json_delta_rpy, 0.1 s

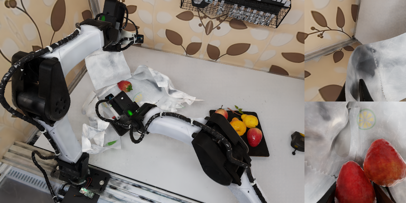R 233 249 26, 28 53 -80, 88 -48 0, 50. L 471 358 238, 68 41 -61, -62 -14 -77, 13. Camera -117 3 710, 57 18 -80, 30 -95 0

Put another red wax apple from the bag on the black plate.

{"right": {"position": {"x": 1.4, "y": -2.2, "z": 15.7}, "rotation": {"roll": 1.1, "pitch": -0.5, "yaw": 0.3}, "grip": 0.47}, "left": {"grip": 0.00}}
